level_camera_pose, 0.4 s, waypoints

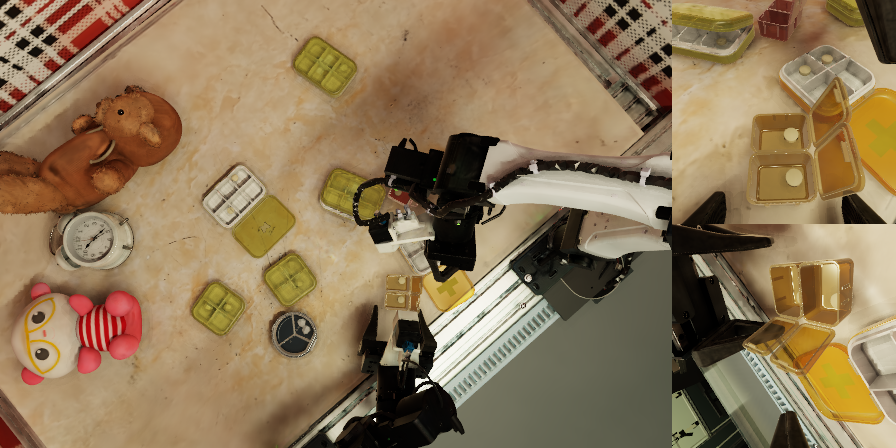R 159 782 -9, -3 72 -70, 17 69 70, 0. L 97 837 -77, 8 51 85, 100 1 -10, 64. Camera 862, 0 100 9, 100 0 0
R540695248497572430517569570000 L524709231508551585600501490064

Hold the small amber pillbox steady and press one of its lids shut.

R537699246494572431514569571000 L525711234508552585599501490059
